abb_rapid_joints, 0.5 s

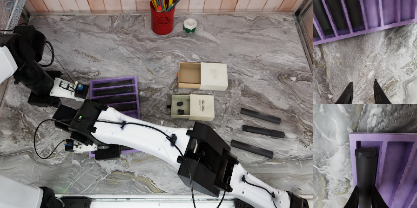R joints 69 146 132 -76 0 -28, 178 148 28, -1 -2 -100, 99 11 -1, 20. L joints 3 98 75 -67 4 98, 303 305 97, -1 -7 -100, -100 10 1, 32. Camera 29 8 693, 40 1 -92, 0 -100 -1
T_ROB_R: MoveAbsJ [68.6,145.7,131.8,-76.5,0.3,-28.2], vmax, fine, tool0;
T_ROB_R: g_MoveTo 20.1;
T_ROB_L: MoveAbsJ [2.8,98.0,74.5,-67.2,4.5,98.0], vmax, fine, tool0;
T_ROB_L: g_MoveTo 32.5;

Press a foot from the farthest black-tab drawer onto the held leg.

T_ROB_R: MoveAbsJ [68.3,145.6,131.9,-76.1,0.1,-27.9], vmax, fine, tool0;
T_ROB_R: g_MoveTo 0.0;
